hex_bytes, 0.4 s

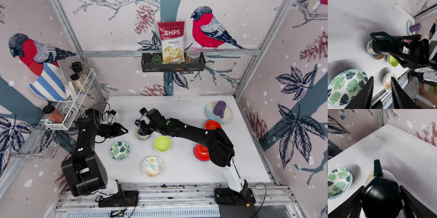R -120 731 488, -58 65 49, 69 7 72, 68. L -232 693 415, 61 72 33, 78 -62 -11, 32. Camera 881, -1 76 65, 100 1 0

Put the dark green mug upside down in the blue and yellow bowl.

7F88028007FA7F37FF4E28058077F97FE7F67FEA46
